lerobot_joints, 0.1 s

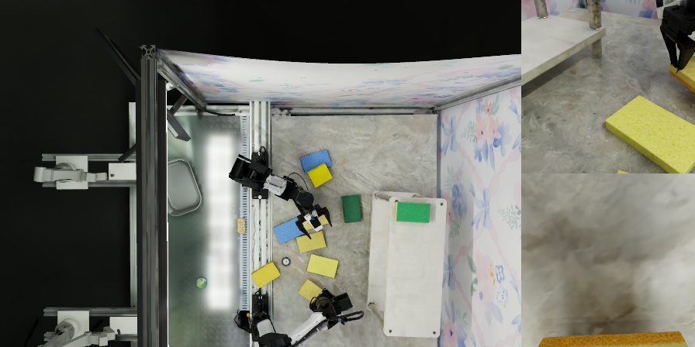R joints 22 94 58 -53 6 61, 261 -216 50, 5 -9 -99, -63 -77 3, 56. L joints -26 69 8 48 31 9, 239 90 132, 52 -83 -20, -85 -52 -2, 92. Camera 5 357 2005, 0 -2 -100, 100 0 0
{"right_j1.pos": 22.3, "right_j2.pos": 93.7, "right_j3.pos": 57.9, "right_j4.pos": -53.0, "right_j5.pos": 5.5, "right_j6.pos": 60.9, "right_grip.pos": 60, "left_j1.pos": -25.6, "left_j2.pos": 69.2, "left_j3.pos": 8.0, "left_j4.pos": 47.6, "left_j5.pos": 31.4, "left_j6.pos": 9.4, "left_grip.pos": 100}

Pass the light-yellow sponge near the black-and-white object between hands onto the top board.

{"right_j1.pos": 32.1, "right_j2.pos": 98.9, "right_j3.pos": 72.3, "right_j4.pos": -67.6, "right_j5.pos": 6.4, "right_j6.pos": 84.6, "right_grip.pos": 17, "left_j1.pos": -25.6, "left_j2.pos": 69.1, "left_j3.pos": 8.0, "left_j4.pos": 47.3, "left_j5.pos": 31.0, "left_j6.pos": 9.5, "left_grip.pos": 100}
